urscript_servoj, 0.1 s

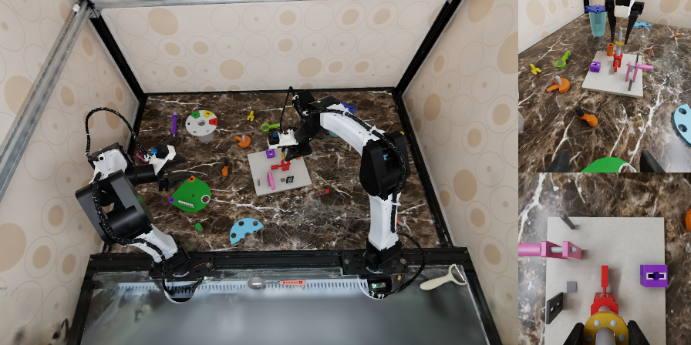R joints 27 119 100 -62 -27 -74, 354 -44 111, -9 47 -88, 98 21 2, 36. L joints 32 93 60 -78 66 113, 268 286 178, 35 -86 -37, -93 -37 0, 56. Camera -150 43 923, 47 1 -88, -2 -100 -2
servoj([0.4690, 2.0847, 1.7385, -1.0782, -0.4729, -1.2954]) # right
rq_move(157) # right
servoj([0.5602, 1.6246, 1.0437, -1.3609, 1.1567, 1.9728]) # left
rq_move(102) # left

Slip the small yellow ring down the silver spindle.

servoj([0.4697, 2.0894, 1.6936, -1.0304, -0.4734, -1.2974]) # right
rq_move(255) # right
rq_move(101) # left
